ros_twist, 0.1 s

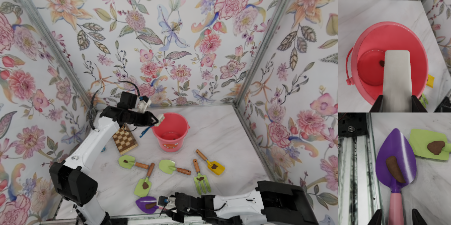R 65 22 38, 16 75 -64, 98 -20 0, 37. L 405 61 261, 35 -63 -69, -39 -77 51, 33. Camera -58 -13 822, 68 -1 -73, -5 -100 -3

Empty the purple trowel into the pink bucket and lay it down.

right_twist: {linear: {x: 0.001, y: 0.012, z: -0.023}, angular: {x: 0.00, y: 0.00, z: 0.00}}
right_gripper: {position: 0.035}
left_twist: {linear: {x: 0.000, y: 0.000, z: 0.000}, angular: {x: 0.00, y: 0.00, z: 0.00}}
left_gripper: {position: 0.000}
